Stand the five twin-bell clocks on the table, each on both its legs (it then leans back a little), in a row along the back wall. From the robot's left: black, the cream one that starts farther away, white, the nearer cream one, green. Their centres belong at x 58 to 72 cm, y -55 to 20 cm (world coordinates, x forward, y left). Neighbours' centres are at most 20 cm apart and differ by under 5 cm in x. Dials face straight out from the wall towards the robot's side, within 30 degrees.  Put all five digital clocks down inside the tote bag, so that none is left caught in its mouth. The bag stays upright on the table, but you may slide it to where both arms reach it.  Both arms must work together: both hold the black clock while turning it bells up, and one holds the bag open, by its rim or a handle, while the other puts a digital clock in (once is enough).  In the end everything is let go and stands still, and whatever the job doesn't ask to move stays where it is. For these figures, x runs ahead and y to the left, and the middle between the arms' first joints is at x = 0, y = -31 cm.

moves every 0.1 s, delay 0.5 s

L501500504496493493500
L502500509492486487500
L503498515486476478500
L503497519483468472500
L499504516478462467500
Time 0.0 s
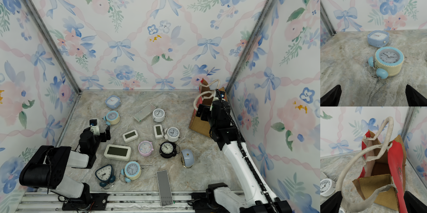C552 R561653370511546588598508484092 L410702370494532595600505504092

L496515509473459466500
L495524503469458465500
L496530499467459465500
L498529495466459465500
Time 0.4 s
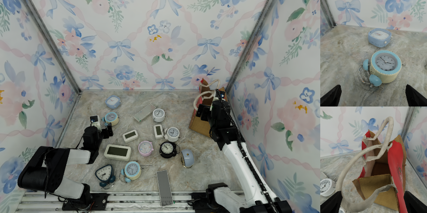C552 R561653370511546588598508484092 L413699376488540591598488519092

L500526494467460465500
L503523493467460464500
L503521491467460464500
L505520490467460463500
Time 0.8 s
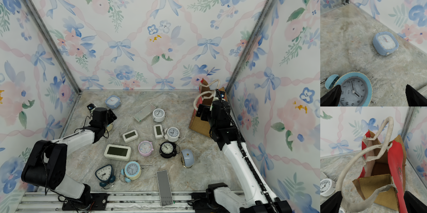C552 R561653370511546588598508484092 L414697386477564574575463555092

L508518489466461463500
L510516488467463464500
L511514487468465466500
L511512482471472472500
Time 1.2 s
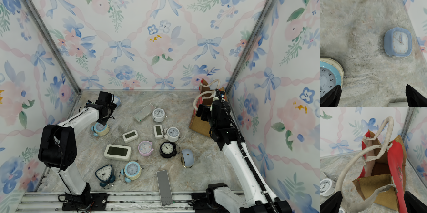C552 R561653370511546588598508484092 L416699394483586548534459585092

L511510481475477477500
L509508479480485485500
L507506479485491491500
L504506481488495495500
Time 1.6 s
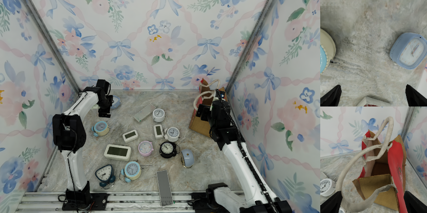C552 R561653370511546588598508484092 L417701400504597526489475596092

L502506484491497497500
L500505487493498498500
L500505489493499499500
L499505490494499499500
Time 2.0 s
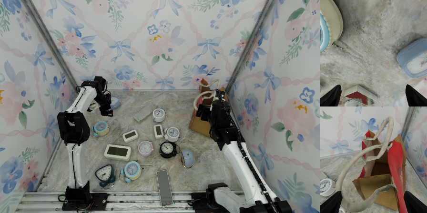C552 R561653370511546588598508484092 L420701400517597515469491595092

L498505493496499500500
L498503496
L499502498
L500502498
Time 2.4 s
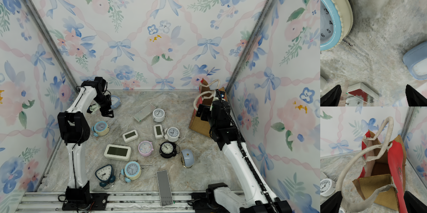C552 R561653370511546588598508484092 L420701398519597511467496594092

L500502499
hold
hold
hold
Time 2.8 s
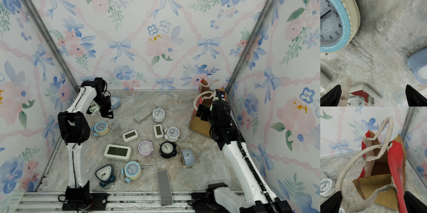C552 R561653370511546588598508484092 L420702396520598509466499594092

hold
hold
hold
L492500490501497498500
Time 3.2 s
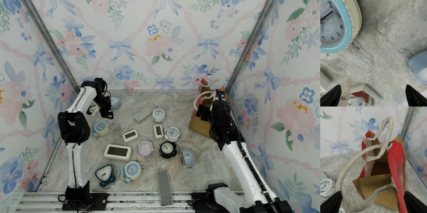C552 R561653370511546588598508484092 L420703396520598508466500594092

L484500479502493496500
L469495460505486492500
L457479456513480489500
L460471466518481490500
L468473481519484492500
L486481501515492495500
L499489508510497496500
L503490512508500497500
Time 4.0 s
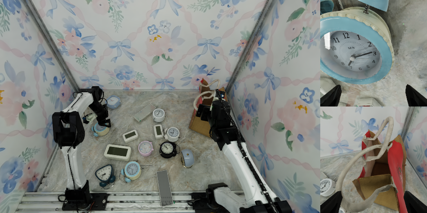C552 R561653370511546588598508484092 L412710378524597501455510589092

L504491509506500498500
L504491506505500499500
L504492505504501499500
L502492504504500499500
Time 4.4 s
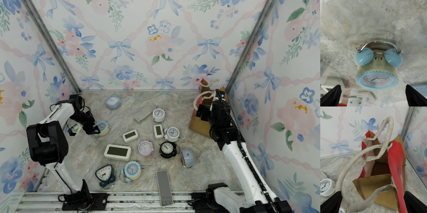C552 R561653370511546588598508484092 L403705371528595516443503582092

L501492503503500500500
L501493502
L500496501
hold
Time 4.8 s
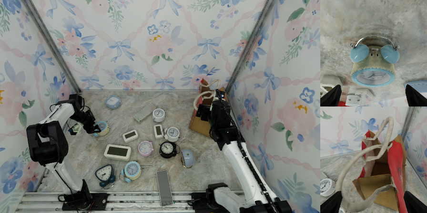C552 R561653370511546588598508484092 L403705373529594519443502582092

hold
hold
L502505500500501500500
L503509500500502500500
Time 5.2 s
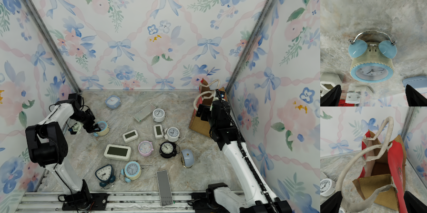C552 R561653370511546588598508484092 L403703373529593521443499582092

L504514500500503500500
L505516500499504500500
L504513500499503500500
L502511501
L501517500
L500524499
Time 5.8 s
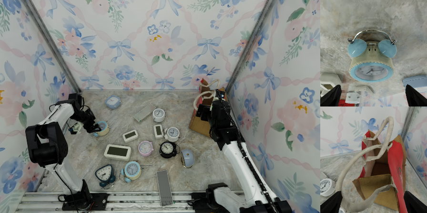C552 R561653370511546588598508484092 L404704374529593522443499582092

L500530499
L500533499497502500500
L500534499
L500535499
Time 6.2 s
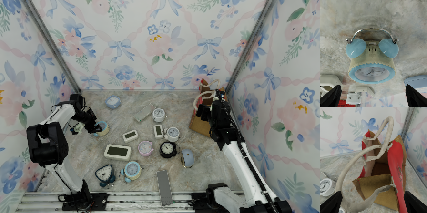C552 R561653370511546588598508484092 L405704374529593523444497583092

L500527499
L500520500
L500514500
L500512499
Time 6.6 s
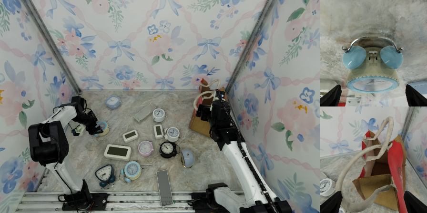C552 R561653370511546588598508484092 L405710374530593522444498583092

L500513497
L500512496
L500509496
L500503498
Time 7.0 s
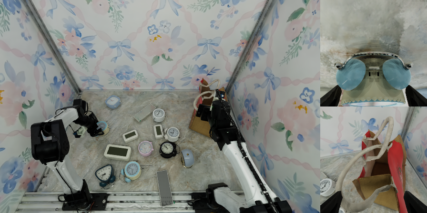C552 R561653370511546588598508484092 L405714374530593522444498583092

hold
hold
hold
L500499500500500500476
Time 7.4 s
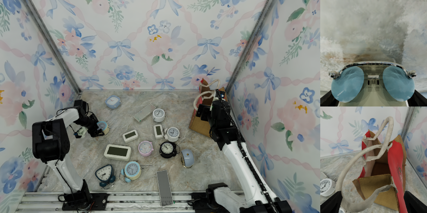C552 R561653370511546588598508484092 L405717374530593520445500584092

L500499501500500500476
L500500500500500500486
L500499500500500500486
L499500500500500500486
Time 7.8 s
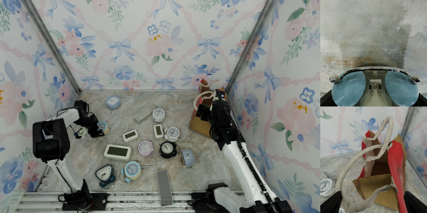C552 R561653370511546588598508484092 L405717373530593520446500584092

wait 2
L500483500
L500467500
L499452502
L499441505503501501490
L496444516507510509490
L493450525511519516490
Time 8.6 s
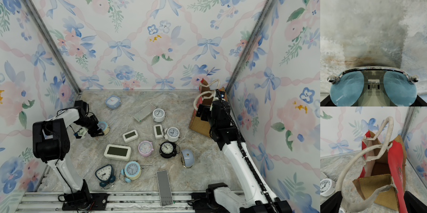C552 R561653370511546588598508484092 L405717373530593520446500584083

L489461542515532527490
L485473552516540534490
L480484559516545539490
L477486561517547542490
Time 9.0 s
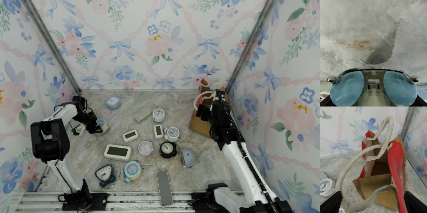C552 R561653370511546588598508484092 L404706376529594519447499585083

L474481565519548544490
L473474571523549545490
L473469577525550545490
L474467580526550545490
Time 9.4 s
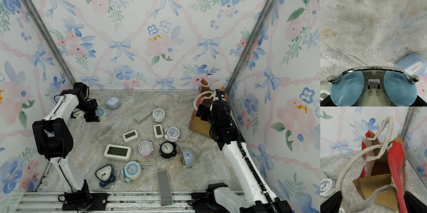C552 R561653370511546588598508484092 L403696391511596527484475595083

L475464583527551546490
L476461585529551546490
L479461583529548543490
L478461581529544540490
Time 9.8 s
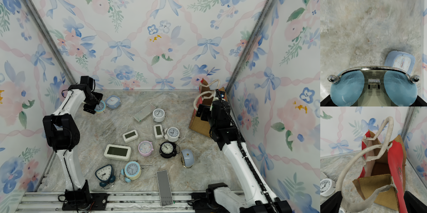C552 R561653370511546588598508484092 L397695407492591540541466585083

L481473570525533530490
L485485560521524522490
L491495547517515514490
L495499540514509508490
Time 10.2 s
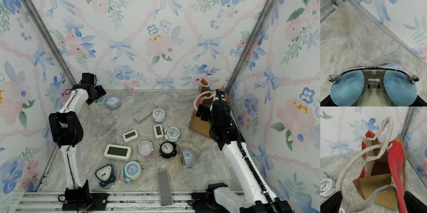C552 R561653370511546588598508484092 L393694428487578561587479545083

L496489529513505505490
L495476523514503503490
L495476517514502502490
L495481517515501501490
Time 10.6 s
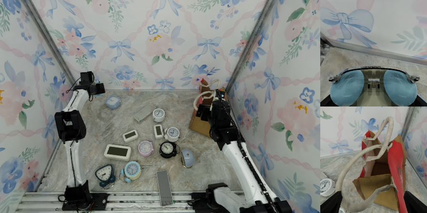C552 R561653370511546588598508484092 L388698443489568573599497517083

L495492516513501501490
L495497514512500501490
L494490517514500501490
L494493516513500501490
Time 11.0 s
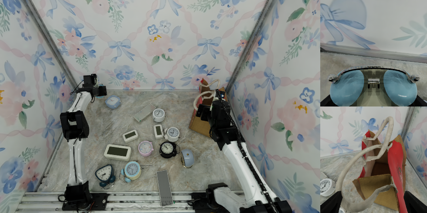C552 R561653370511546588598508484092 L388704447491568573599500513083

L495499512510500501490
L495504509508500500490
L495504507506500500490
L495503505505500500490
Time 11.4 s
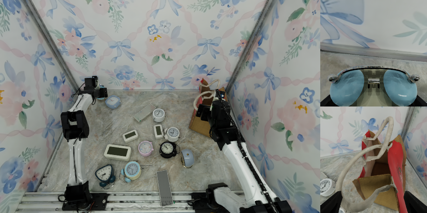C552 R561653370511546588598508484092 L388709448491566575599500512083

L496503504503500500490
L495504503
L496504503
L495504503
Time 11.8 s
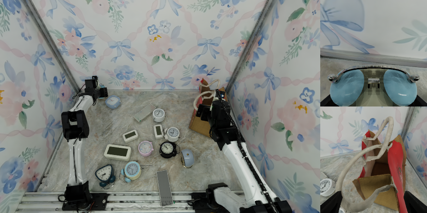C552 R561653370511546588598508484092 L387709450490561579599500512083

L496504503
L496503502
L497503501
L498504500
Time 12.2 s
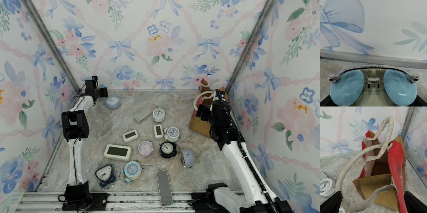C552 R561653370511546588598508484092 L387709450490560579599500512083

L498503500
L499503499
L499503499
L499503498
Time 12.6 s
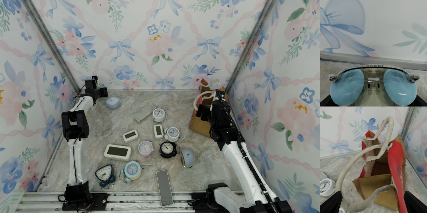C552 R561653370511546588598508484092 L387709451490558581599500512083

L499503498
L499503498
L499503499
L499503499
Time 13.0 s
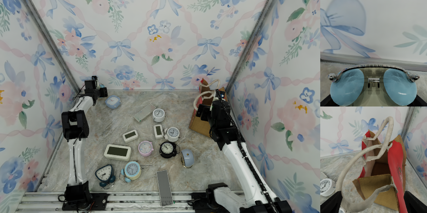C552 R561653370511546588598508484092 L387709451491558581599500512083

L499503498
L499503499
L500503499
L500503499
L500503499
L500503499
L500503499
L500498499
L500492499
L500493499
L500493499
L501493500
L501493500
L501493500501500500514
L501493500501500500510
L501493500501500500508
L502487504503500500500
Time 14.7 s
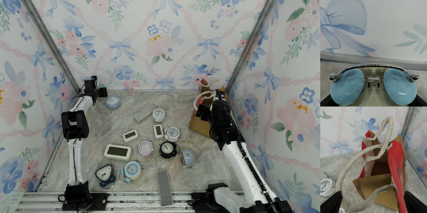C552 R561653370511546588598508484092 L386709451491559580599500512083

L502483506505501501500
L502483506506501501500
L502483506506501501500
L502484506505500501500
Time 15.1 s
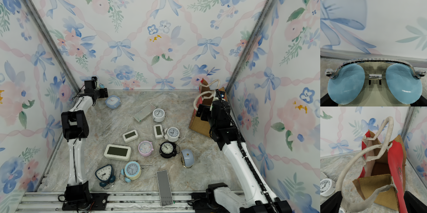C552 R561653370511546588598508484092 L386712449491562578599500512091

L503478500504500501500
L503471493503500500500
L502464488
L502453487504500500500
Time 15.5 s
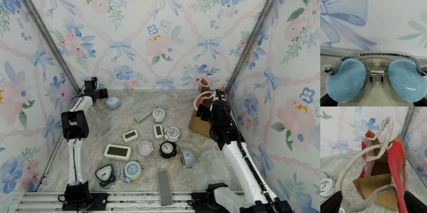C552 R561653370511546588598508484092 L386711449491562578599500512091

L503445486505500501500
L504446483504500501500
L505445475503500500500
L504444468
